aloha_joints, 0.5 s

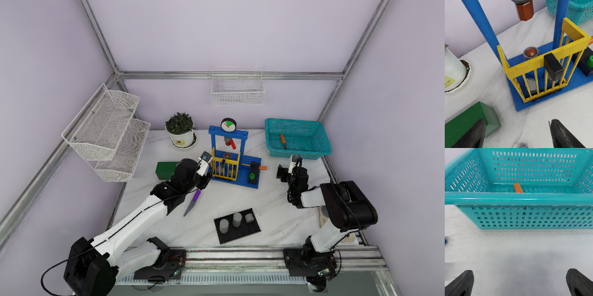R joints 6 96 24 49 14 3, 402 -299 70, 91 -14 -39, -13 -99 5, 92. L joints -32 63 45 -15 -7 10, 308 129 203, 77 -35 -54, -52 -83 -21, 63. Camera -117 57 869, 63 -1 -77, -1 -100 0
[-0.563, 1.092, 0.779, -0.253, -0.127, 0.178, 0.68, 0.108, 1.680, 0.427, 0.853, 0.239, 0.055, 1.00]

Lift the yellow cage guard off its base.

[-0.846, 1.261, 0.956, -0.365, -0.473, -0.280, 0.47, 0.108, 1.680, 0.427, 0.853, 0.239, 0.055, 1.00]
